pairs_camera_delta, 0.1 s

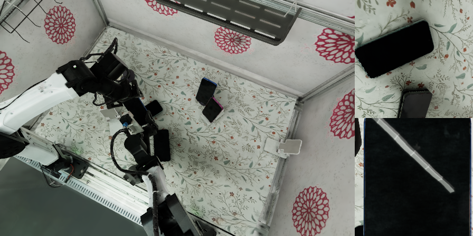R -151 -5 754, -16 -80 57, 90 -36 -25, 71. L -185 -75 719, 34 20 92, 90 -35 -26, 92. Camera 853, 0 -30 -95

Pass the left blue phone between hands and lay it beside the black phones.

R: position x=-2 y=-1 z=-5 rotation rx=+0.8 ry=-0.7 rz=+0.2 grip=-16 | L: position x=-2 y=+1 z=+0 rotation rx=-0.3 ry=-0.3 rz=+0.1 grip=+1
